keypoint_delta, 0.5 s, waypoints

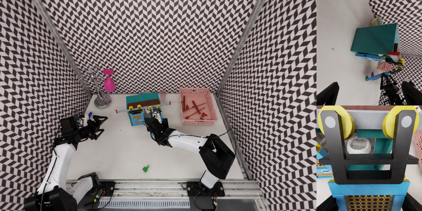R -20 732 476, -11 53 84, 99 -5 16, 86. L -328 671 415, 49 50 71, 42 -85 31, 93. Camera 878, -1 77 64, 100 1 0

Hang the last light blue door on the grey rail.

R491483501528481511448492501 L499499500503497501500505498
